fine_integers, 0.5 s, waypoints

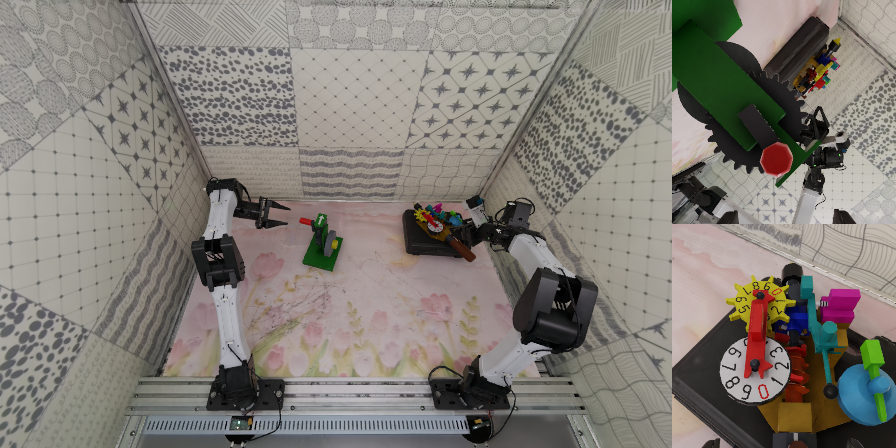R 461 -356 180, 70 40 -59, 51 -86 2, 53. L 486 236 198, 13 -92 -38, 67 -19 71, 46. Camera -116 76 888, 64 -1 -77, 0 -100 2
46120,-35607,17961,-25200,-7076,-12946,5304,48640,23557,19806,18041,8036,-3581,4628

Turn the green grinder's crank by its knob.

46079,-35594,17410,-25237,-6775,-12676,5346,48630,23555,19808,18040,8037,-3585,4642
